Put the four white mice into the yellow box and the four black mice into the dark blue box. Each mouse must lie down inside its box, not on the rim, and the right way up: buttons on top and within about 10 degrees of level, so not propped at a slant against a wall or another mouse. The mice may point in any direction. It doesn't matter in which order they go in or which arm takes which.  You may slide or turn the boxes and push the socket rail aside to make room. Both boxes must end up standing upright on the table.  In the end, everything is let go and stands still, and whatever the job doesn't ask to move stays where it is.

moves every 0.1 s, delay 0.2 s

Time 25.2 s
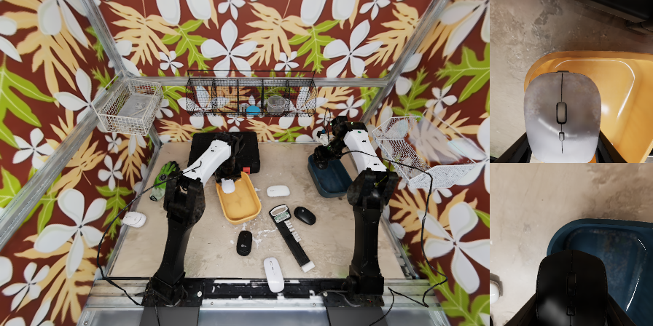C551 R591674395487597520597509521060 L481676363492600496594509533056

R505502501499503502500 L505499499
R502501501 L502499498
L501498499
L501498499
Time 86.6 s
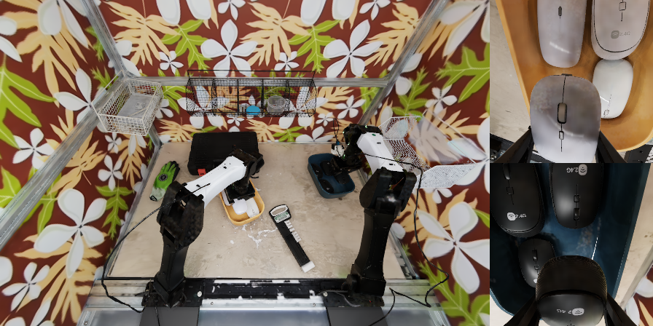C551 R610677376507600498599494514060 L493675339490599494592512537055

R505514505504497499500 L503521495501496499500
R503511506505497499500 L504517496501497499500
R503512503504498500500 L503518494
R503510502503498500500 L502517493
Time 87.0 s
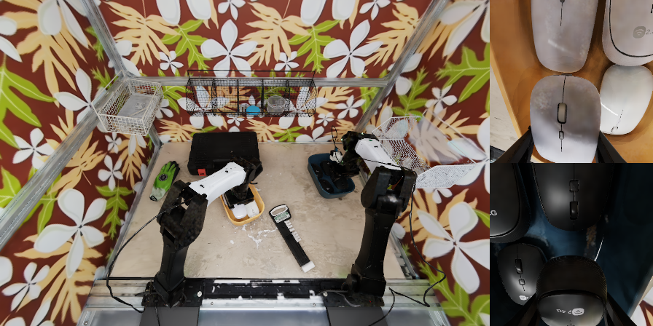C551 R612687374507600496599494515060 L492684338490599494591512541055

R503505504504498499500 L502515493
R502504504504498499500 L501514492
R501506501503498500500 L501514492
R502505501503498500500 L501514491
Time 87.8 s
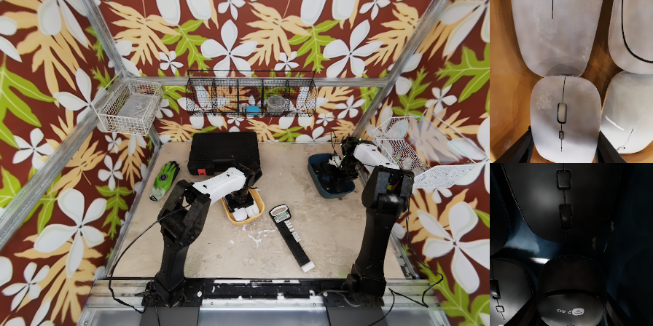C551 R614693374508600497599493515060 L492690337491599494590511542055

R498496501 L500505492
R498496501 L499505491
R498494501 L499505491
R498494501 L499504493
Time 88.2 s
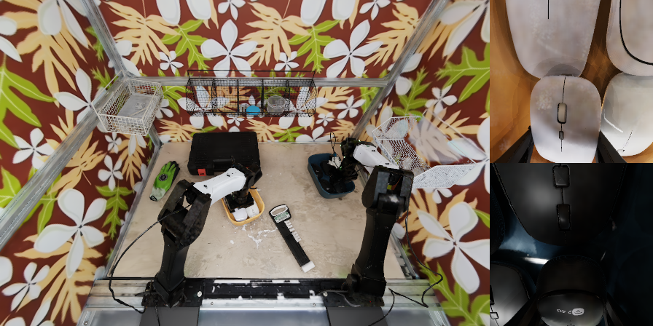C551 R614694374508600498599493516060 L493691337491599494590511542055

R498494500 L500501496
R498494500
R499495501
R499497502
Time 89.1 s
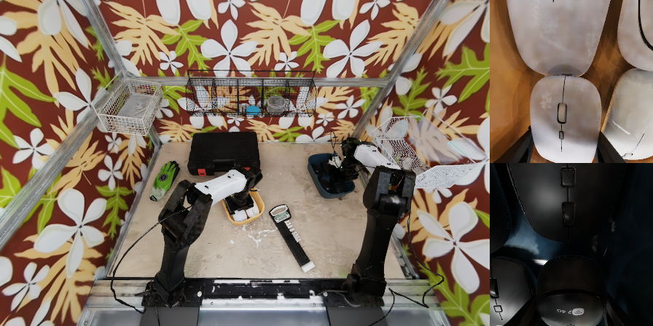C551 R614693374508600499598493517060 L492692336490599493590512542055

hold
L501498500
L499498500
L499498499
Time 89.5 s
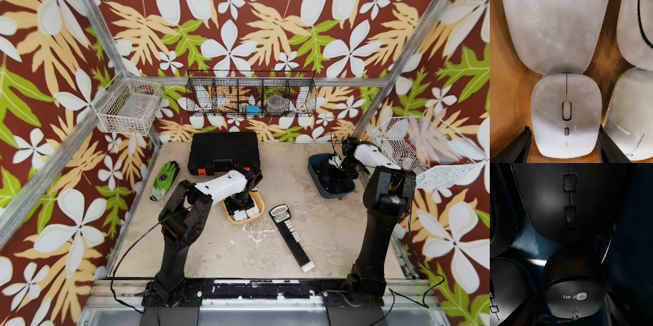C551 R613692374507600500598493516066 L493692335490599493590512542062

L499498499
R501480499 L499476500
R501460499 L499454500
R499448499501500500500 L500440501502500500500
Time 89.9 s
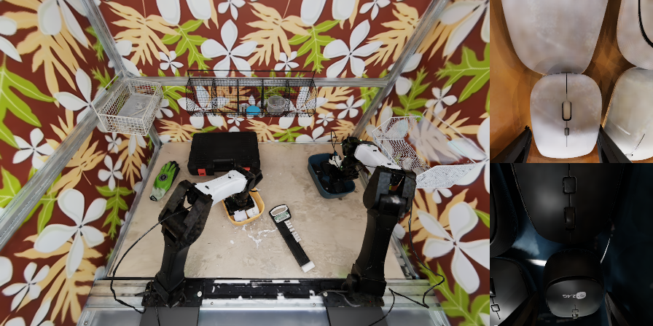C551 R613691374507600500598493516066 L493692335490599493590512542062

R496449495501500501500 L502434503505500500500
R490463489505500505500 L504448504511500501500
R486473489510499508500 L506463506516501503500
R482479491516499510500 L507474510521500504500
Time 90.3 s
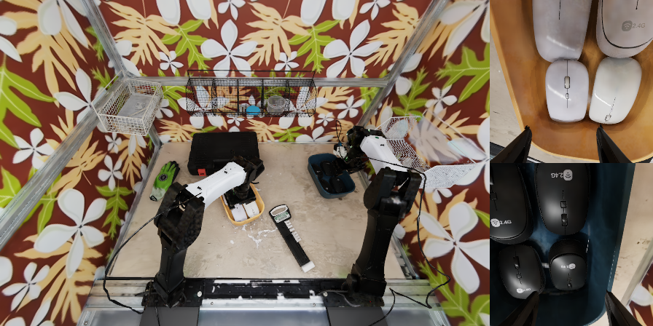C551 R614675377507600505598492516066 L495675337492600497591508541062

R481481501521499511500 L508476516525499503500
R488488509518500508500 L505482517521498502500
R494495514513500506500 L502487517515497501500
R498501514507500504500 L501491516511497500500
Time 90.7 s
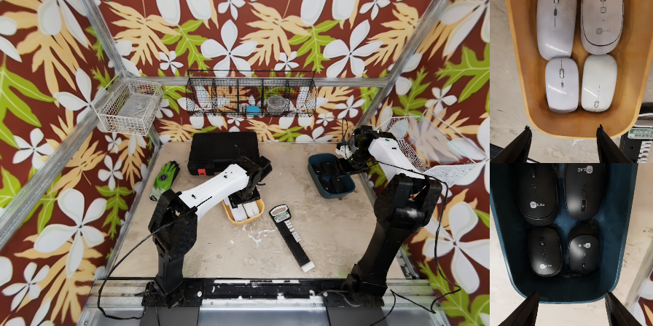C551 R608668371499599517599498517066 L497669337489599513592505539062

R499506508503500503500 L500493513508497500500
R500507505502501502500 L500494511507497499500
R500507504 L501494510506498499500
R500507503 L501494508505498499500
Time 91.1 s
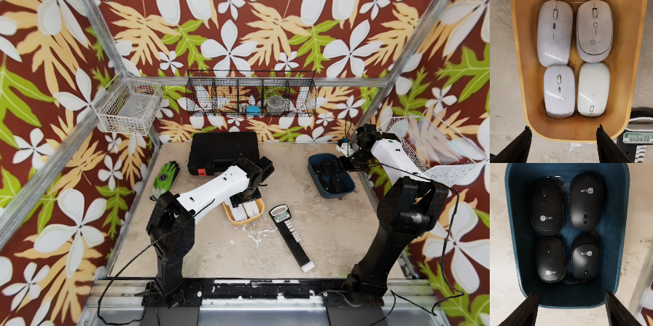C551 R607666373497597523599499517066 L497668339488598518591504540062

R500504501 L500495505504499499500
R500502501 L500495503
L500496502
R500502499
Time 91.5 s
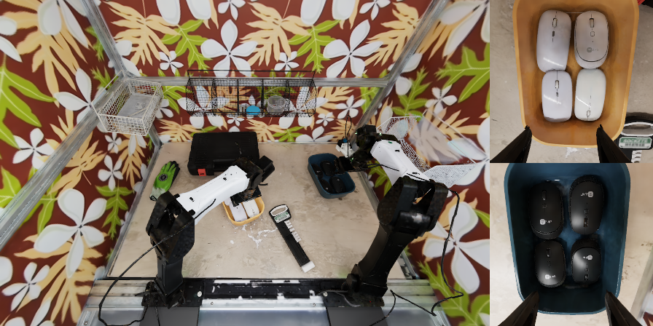C551 R607668374496597524599500517066 L498667341489597522591501542061

hold
L500502499
L500502499
L500502499
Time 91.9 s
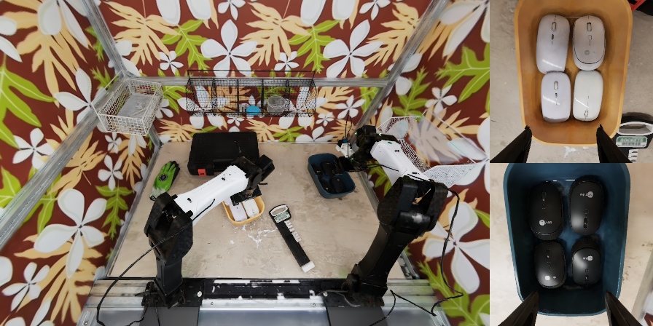C551 R607668374496597524599500516066 L497667341489597523591501542061

L500502499
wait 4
L497514493492500497495
L494528486484500493495
L496525486485500493490
L496528485484501491490
L501528486485502490490
L502527486486503491490
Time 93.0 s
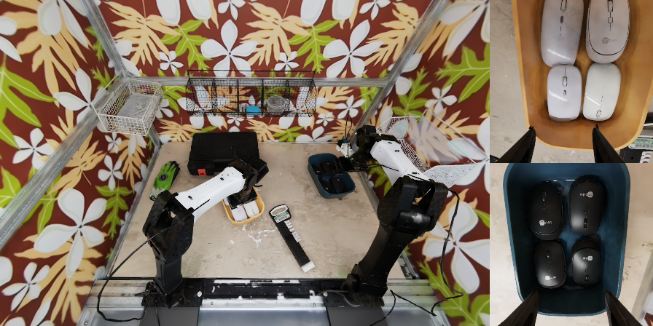C551 R607668374496597524599500516066 L494674337492599510590503543049

L504524492490502493490
L507523497495502494490
L506525498496502496490
L504526499496501498491
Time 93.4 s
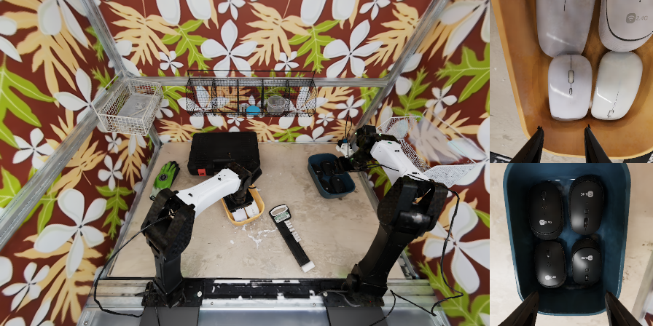C551 R607668374496597524599500516066 L493680334497600501590502543036

L504522500497501498495
L503520501497501499500
L502518500497501499500
L502518500497501499500
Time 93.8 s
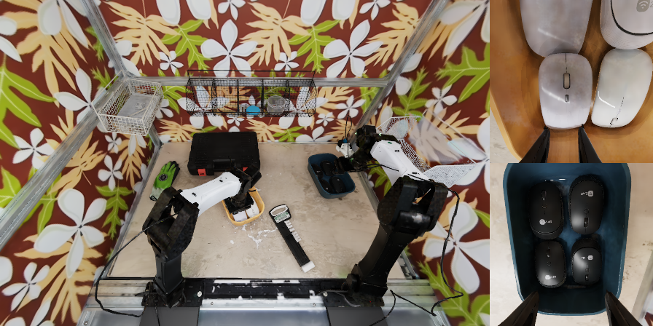C551 R607668374496597524599500516066 L494685333499600500591501542026

L501519499497500499500
L501518498496500500500
L501515498496500500500
L501512499496500500500
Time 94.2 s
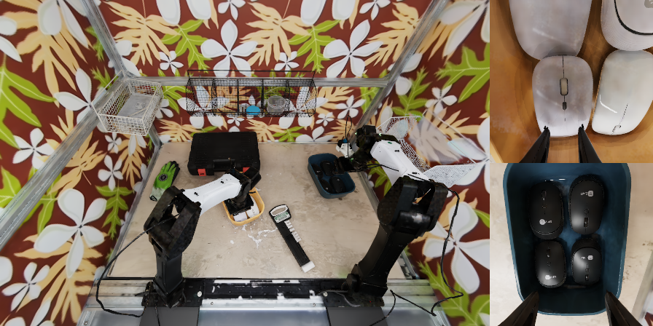C551 R607668374496597524599500516066 L494688334500600501591500542026

L501510498497500499500
L500509498497500499500
L500509497496500500500
L500507498496500500500
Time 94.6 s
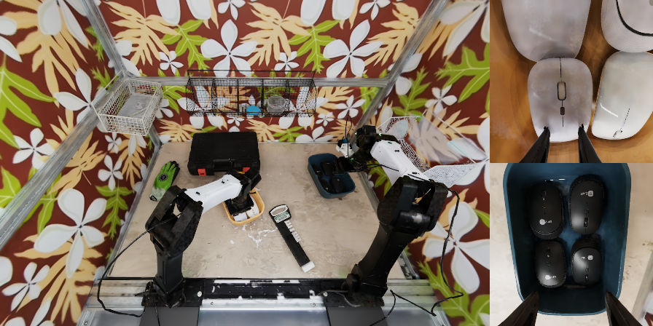C551 R607668374496597524599500516066 L495689334500600501591500542026

L500507498497500500500
L500506498
L501486498
L501465498
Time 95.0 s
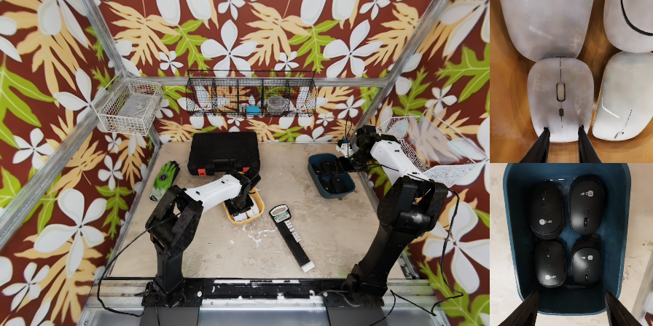C551 R607668374496597524599500516066 L495690334500600500591500542026

L501450499500501501500
L500442500502501502500
L500450502508501505500
L501457505514500508500
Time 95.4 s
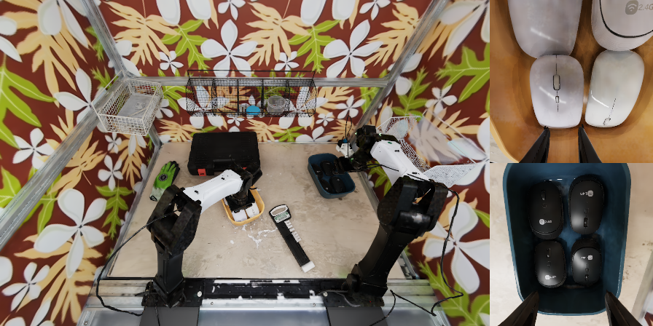C551 R607668374496597524599500516066 L496681336501600499591500542026

L503461508519500510500
L505461513523500511500
L502466513519499507500
L497472510514498505500
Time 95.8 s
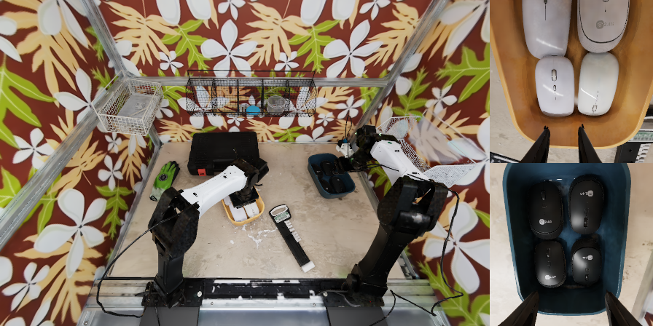C551 R607668374496597524599500516066 L499674337493599510592503540026

L494478506510497503500
L495480504508497501500
L496480504507498500500
L497480503506499500500
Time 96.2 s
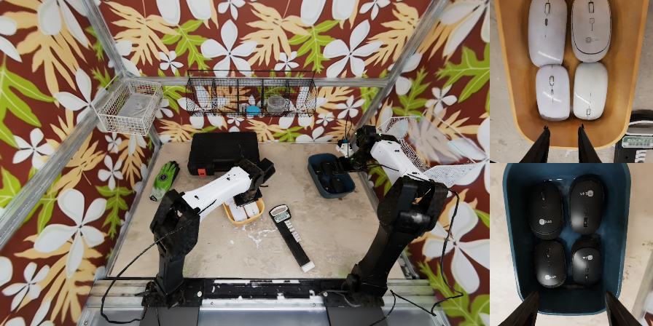C551 R607668374496597524599500516066 L499672339489598517591504540026

L498482502506499499500
L500486501504499499500
L500493500
hold
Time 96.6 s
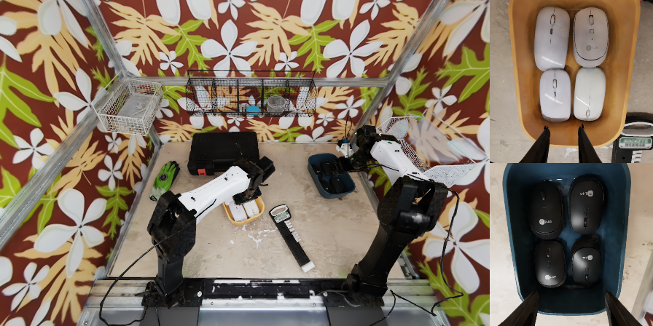C551 R607668374496597524599500516066 L498668340489597521591502542026

L500503500
L500503500
L501503500
L501503500
L501503500
L501503500
L501503500
L501503500
L501503500
L501502500
L501502500
L500503499
L500503499
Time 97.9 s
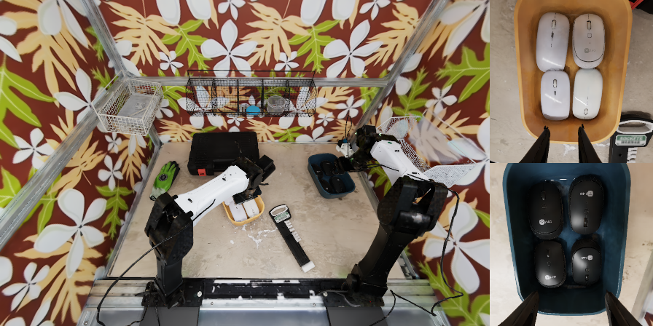C551 R607668374496597524599500516066 L498666340489597522591501542026

L500502499
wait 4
L500501499500501500540
L500501499500501500540
L500501499500501500530
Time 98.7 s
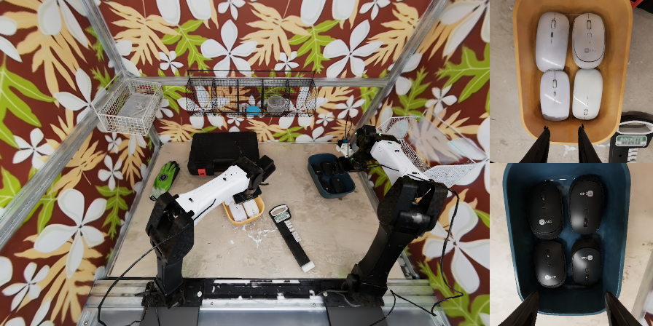C551 R607668374496597524599500516066 L498667340489597522591501542035

L500501499500500500510
L500501499500500500505
hold
hold
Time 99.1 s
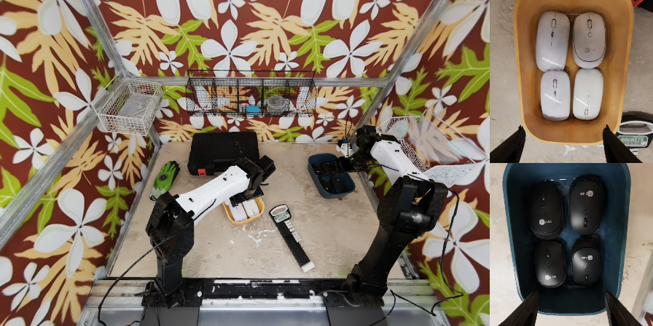C551 R607668374496597524599500516066 L498667340488597522591501542074

hold
hold
hold
hold
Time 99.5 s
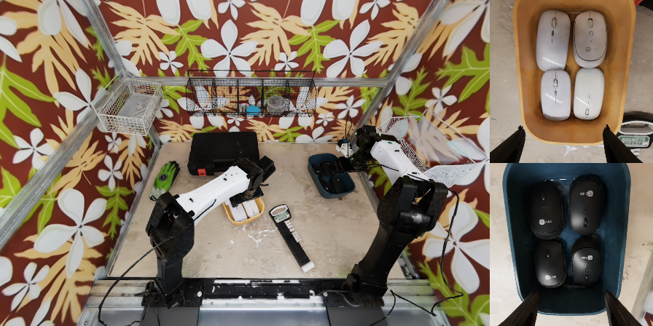C551 R607668374496597524599500516066 L498667340488597522591502542074

hold
hold
hold
hold
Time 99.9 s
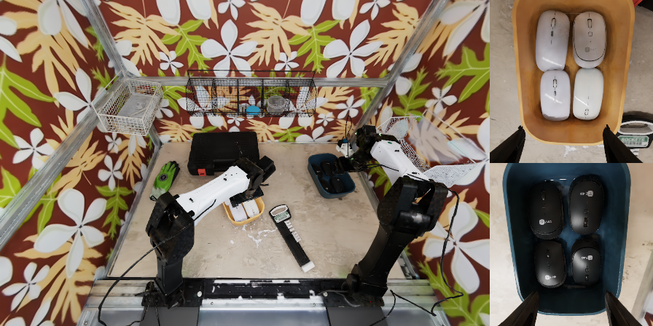C551 R607668374496597524599500516066 L498667340488597522591501542074

hold
hold
hold
hold
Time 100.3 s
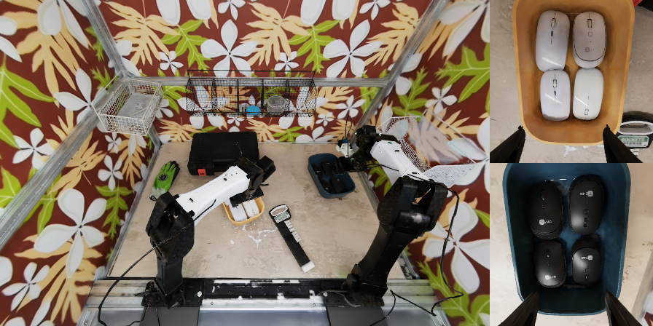C551 R607668374496597524599500516066 L498667340489597522591501542074

hold
hold
hold
